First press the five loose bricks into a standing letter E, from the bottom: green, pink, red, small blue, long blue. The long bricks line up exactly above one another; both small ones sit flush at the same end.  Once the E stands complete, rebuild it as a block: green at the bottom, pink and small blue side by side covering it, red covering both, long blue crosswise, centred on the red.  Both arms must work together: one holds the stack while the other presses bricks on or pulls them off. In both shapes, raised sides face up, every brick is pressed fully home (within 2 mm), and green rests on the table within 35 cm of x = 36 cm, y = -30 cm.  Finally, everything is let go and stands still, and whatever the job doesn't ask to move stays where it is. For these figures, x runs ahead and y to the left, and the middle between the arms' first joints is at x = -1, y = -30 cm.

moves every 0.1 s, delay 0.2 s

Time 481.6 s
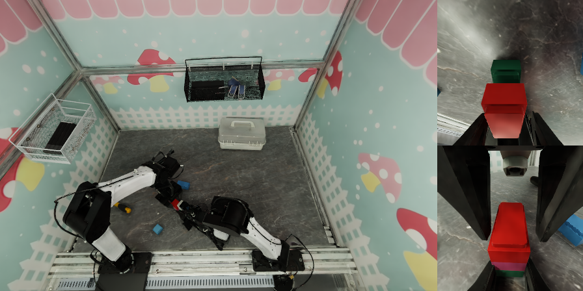C552 R451719329421524556558500582030 L449711332520597487560499580047

L497505495
L497504495
L497503496
L499501498
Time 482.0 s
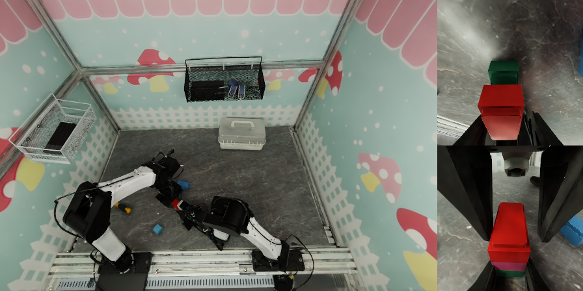C552 R451719329421524556558500582030 L449711332520597487561498579047

hold
hold
hold
hold
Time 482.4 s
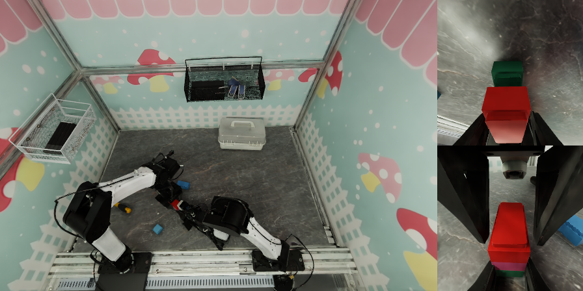C552 R451719329421524556558500582030 L449712331520597486562499579047

L499500500500500500460
L500500500500500500460
L500500500500500500470
L500500500500500500470
L500500500500500500470
